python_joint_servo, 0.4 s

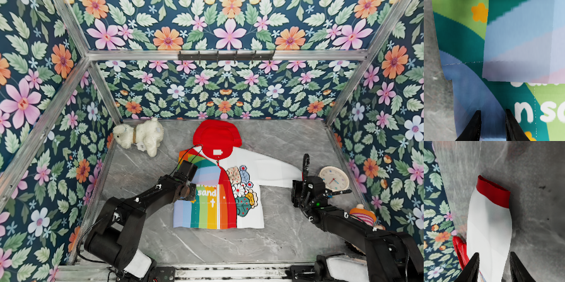R joints 8 73 20 12 5 95, 321 -276 52, 76 0 -65, -65 0 -76, 37. L joints -26 90 48 -28 -7 -19, 304 183 33, 36 -3 -93, -10 -100 -1, 27. Camera -94 77 902, 61 -1 -79, -1 -100 0
right.servo_j([0.146, 1.273, 0.355, 0.210, 0.096, 1.664])
right.gripper.move(0.037)
left.servo_j([-0.450, 1.573, 0.845, -0.490, -0.122, -0.327])
left.gripper.move(0.027)

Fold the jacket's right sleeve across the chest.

right.servo_j([0.145, 1.338, 0.334, 0.290, 0.094, 1.664])
left.servo_j([-0.450, 1.573, 0.845, -0.491, -0.122, -0.327])
left.gripper.move(0.000)
